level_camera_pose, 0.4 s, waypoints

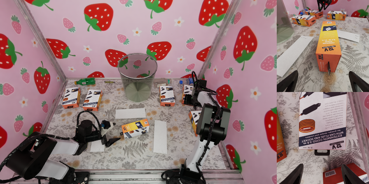R 370 805 564, 10 91 40, 97 0 -25, 71. L -136 800 351, 87 35 36, 37 3 -93, 95. Camera 885, 0 77 63, 100 0 0
R592701391510591540597500475071 L466700338587535536537503407095

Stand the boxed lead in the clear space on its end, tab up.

R592701391511591541597500475072 L466701336588535531533500406095
